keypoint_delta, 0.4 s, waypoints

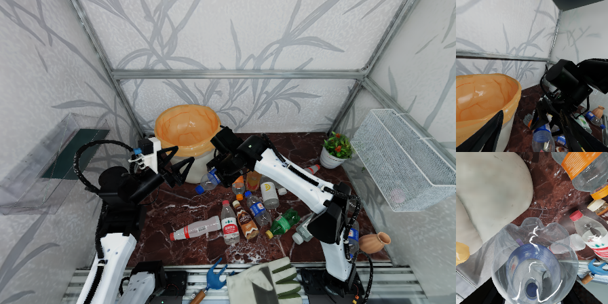R -47 578 362, -48 86 18, 63 48 -61, 59. L -140 430 345, 67 -5 74, 72 -19 -66, 81. Camera 795, 0 77 64, 100 0 0

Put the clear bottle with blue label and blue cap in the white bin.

R536440499492473504431451562 L519502496493469500502467497
